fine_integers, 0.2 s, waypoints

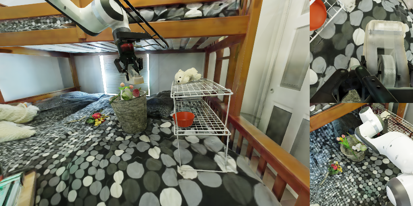R 551 140 415, 3 -34 -94, -99 8 -6, 50. Camera 241 -387 476, 61 73 -30, 76 -64 -1
55084,13990,41487,19578,-21483,4027,5046

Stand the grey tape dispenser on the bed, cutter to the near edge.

50397,16555,40189,19105,-21845,3752,1011
